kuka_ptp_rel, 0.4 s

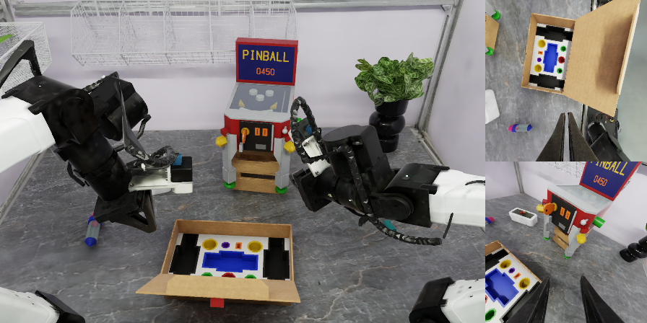R joints 50 51 34 -11 25 -3, 255 -116 205, 84 34 -42, 46 -86 23, 44. L joints -37 60 68 -81 15 48, 127 153 213, 5 -37 -93, -100 -5 -3, 3. Camera -357 22 678, 81 -3 -58, -4 -100 0

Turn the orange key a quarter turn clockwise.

R: PTP_REL {A1 5.29, A2 8.41, A3 3.97, A4 1.26, A5 9.95, A6 -5.21}
R: GRIP(44.1)
L: PTP_REL {A1 10.48, A2 6.44, A3 6.02, A4 3.14, A5 5.23, A6 1.56}
L: GRIP(4.9)
